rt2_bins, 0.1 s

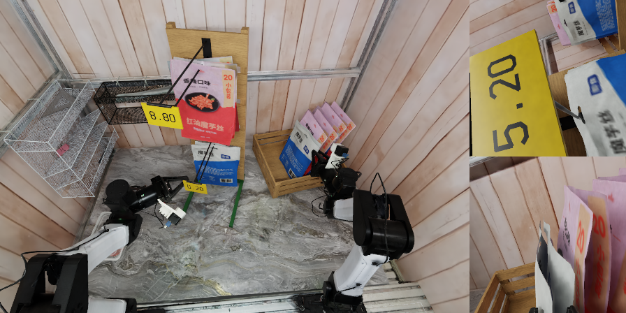R 465 -361 205, 99 12 5, 13 -95 -29, 19. L 339 124 268, 42 -91 4, 35 12 -93, 2. Camera -94 -9 858, 66 -4 -75, -8 -100 -1

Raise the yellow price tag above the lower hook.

0 129 131 128 129 128 129 202 121 131 128 127 129 129 250
